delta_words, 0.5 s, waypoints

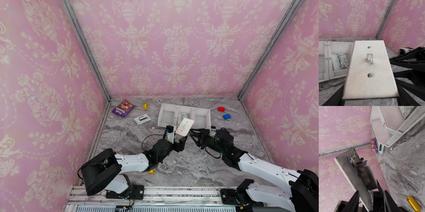R 164 700 401, -70 28 66, 8 94 -32, 35. L 97 708 393, 67 16 72, 73 -33 -61, 70. Camera 897, -2 76 65, 100 3 0

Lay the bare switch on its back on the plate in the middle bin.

R right 11 down 52 away 14 tipnear 24 cw 10 tipright 14 close 19 L left 15 down 51 away 6 tipaway 8 cw 19 tipleft 12 close 22
